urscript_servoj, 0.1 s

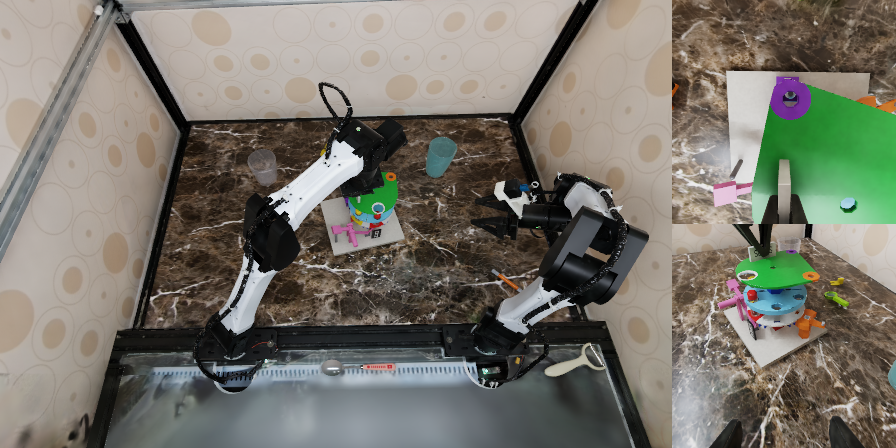R joints -32 95 62 -80 -66 -116, 272 -294 177, 35 86 -37, 93 -37 1, 55. L joints -45 129 133 -86 -13 -58, 344 -1 174, 25 6 -97, 23 -97 0, 6. Camera -150 43 923, 47 1 -88, -2 -100 -2
servoj([-0.5498, 1.6560, 1.0811, -1.4022, -1.1520, -2.0322]) # right
rq_move(103) # right
servoj([-0.7871, 2.2595, 2.3246, -1.5046, -0.2209, -1.0201]) # left
rq_move(239) # left

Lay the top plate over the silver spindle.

rq_move(102) # right
servoj([-0.7863, 2.2508, 2.2998, -1.4806, -0.2277, -1.0172]) # left
rq_move(255) # left
